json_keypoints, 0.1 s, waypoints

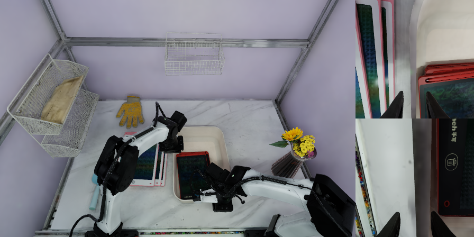R 123 -100 40, -5 16 -99, 100 -1 -5, 39. L 357 70 68, 15 -12 -98, 1 -99 12, 30. Camera -126 65 895, 63 -1 -77, -1 -100 1
{"right": {"points": [129.4, -118.8, 158.6, 93.8, -100.0, 41.8, 152.4, -100.4, 38.6]}, "left": {"points": [339.7, 84.1, 186.1, 357.5, 45.3, 71.2, 357.0, 94.5, 65.2]}}

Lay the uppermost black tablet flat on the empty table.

{"right": {"points": [130.8, -117.6, 151.1, 95.1, -94.4, 35.1, 153.7, -94.1, 32.0]}, "left": {"points": [374.8, 80.1, 185.2, 399.9, 39.1, 72.4, 399.9, 88.9, 65.5]}}
